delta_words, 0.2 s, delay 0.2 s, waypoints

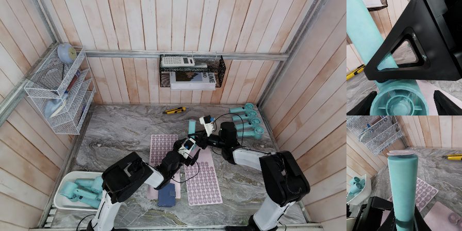R 107 738 498, -87 25 42, 49 46 74, 22. L 112 782 468, 61 11 78, 77 16 -62, 80. Camera 896, 2 76 64, 100 -3 0

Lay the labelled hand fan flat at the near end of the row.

R tipaway 0 close 22 L left 36 up 5 near 43 tipaway 0 open 1
